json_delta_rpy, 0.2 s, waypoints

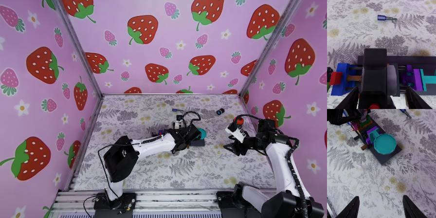R 231 -272 182, 42 52 -74, 77 -63 -1, 63. L 319 -19 132, 71 -1 -70, -2 -100 0, 68. Camera -123 66 883, 64 0 -77, -1 -100 0

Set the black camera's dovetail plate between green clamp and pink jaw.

{"right": {"position": {"x": 0.0, "y": 0.3, "z": -0.1}}, "left": {"position": {"x": -31.4, "y": 3.6, "z": 30.6}, "rotation": {"roll": -1.0, "pitch": -3.7, "yaw": 0.5}}}
